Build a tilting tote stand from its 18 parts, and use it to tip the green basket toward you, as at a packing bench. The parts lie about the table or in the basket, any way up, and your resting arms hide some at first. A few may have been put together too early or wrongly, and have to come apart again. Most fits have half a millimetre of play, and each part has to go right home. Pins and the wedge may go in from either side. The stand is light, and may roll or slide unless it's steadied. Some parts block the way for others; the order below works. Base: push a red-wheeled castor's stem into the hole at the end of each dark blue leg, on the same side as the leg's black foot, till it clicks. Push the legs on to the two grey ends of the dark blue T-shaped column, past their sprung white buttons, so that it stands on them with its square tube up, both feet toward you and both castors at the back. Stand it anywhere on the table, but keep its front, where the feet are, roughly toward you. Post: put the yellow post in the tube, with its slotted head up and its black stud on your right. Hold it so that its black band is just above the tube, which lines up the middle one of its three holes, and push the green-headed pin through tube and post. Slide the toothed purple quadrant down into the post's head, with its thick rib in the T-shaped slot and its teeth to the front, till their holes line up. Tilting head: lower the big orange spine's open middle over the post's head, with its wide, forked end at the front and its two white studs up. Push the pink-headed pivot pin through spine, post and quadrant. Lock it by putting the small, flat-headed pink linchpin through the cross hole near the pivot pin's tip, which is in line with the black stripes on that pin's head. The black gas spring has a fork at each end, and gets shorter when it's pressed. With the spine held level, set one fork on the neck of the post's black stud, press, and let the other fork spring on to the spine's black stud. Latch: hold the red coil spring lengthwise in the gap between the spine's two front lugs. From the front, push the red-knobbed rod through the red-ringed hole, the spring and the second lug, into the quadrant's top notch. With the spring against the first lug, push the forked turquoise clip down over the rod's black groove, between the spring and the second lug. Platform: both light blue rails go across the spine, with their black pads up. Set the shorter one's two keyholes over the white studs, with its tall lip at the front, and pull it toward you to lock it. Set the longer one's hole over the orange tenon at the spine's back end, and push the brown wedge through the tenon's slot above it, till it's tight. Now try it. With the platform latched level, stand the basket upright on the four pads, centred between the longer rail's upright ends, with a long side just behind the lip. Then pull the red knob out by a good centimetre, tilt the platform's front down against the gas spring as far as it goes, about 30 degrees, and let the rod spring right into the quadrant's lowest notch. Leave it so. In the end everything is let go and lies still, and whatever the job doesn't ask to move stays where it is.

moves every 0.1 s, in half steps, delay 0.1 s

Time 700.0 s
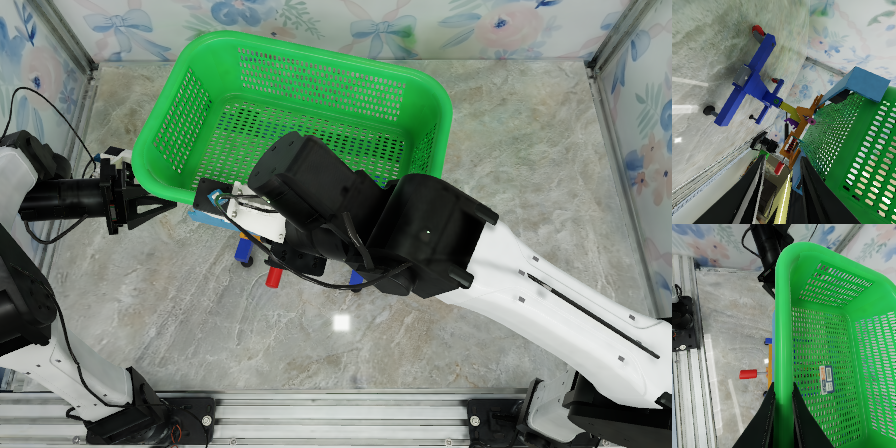C567 R481628307446573541526468591014 L438664333593530521519411542037

R501504502
R501504502
R501506502
R501506502
R501506502
R500512500
R501516497
R500522496
R499526494501500497490
R499520494
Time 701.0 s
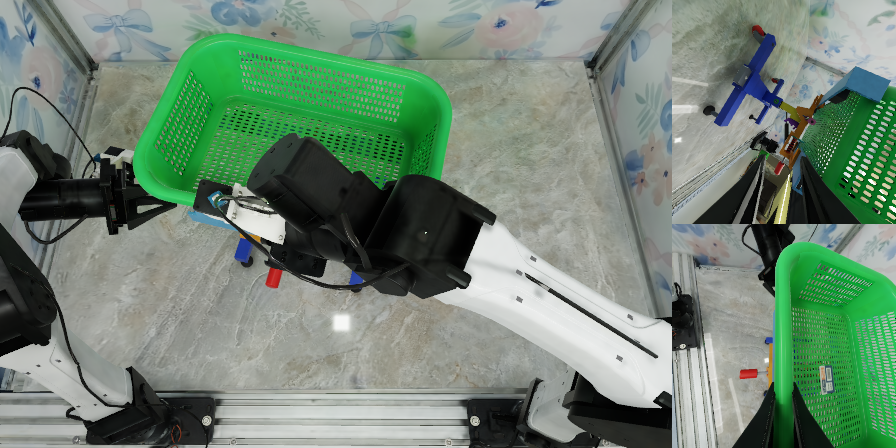C567 R481630307447574541525468591014 L438664333593530521519411542037

R500510496
R500506493
R500504493
R499504494
R500504496
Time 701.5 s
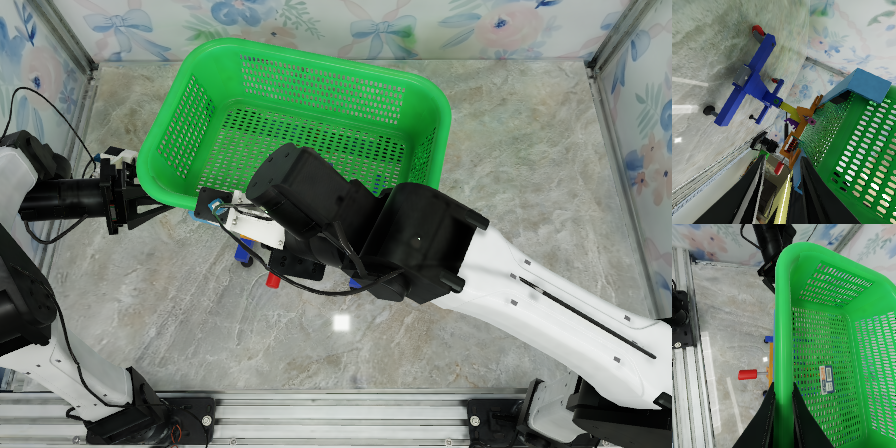C567 R481632307448574542525466591014 L438664333593530521519411542037

R500506496
R499504494
R500504496
R500504496
R500504496
R500504496
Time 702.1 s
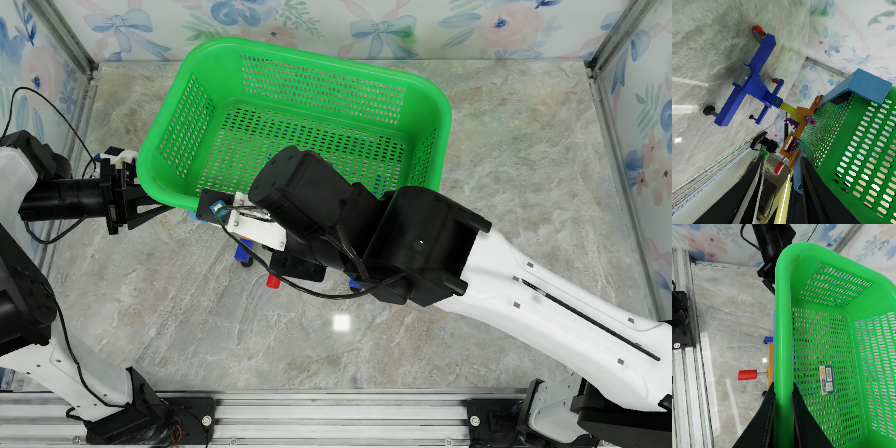C567 R481632306447573543526466590014 L438664333593530521519411542037

R498504497
R498504497
R499504498
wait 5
R499502498500500500520
R499502498500500500520
R502502499499500498517
R504502500
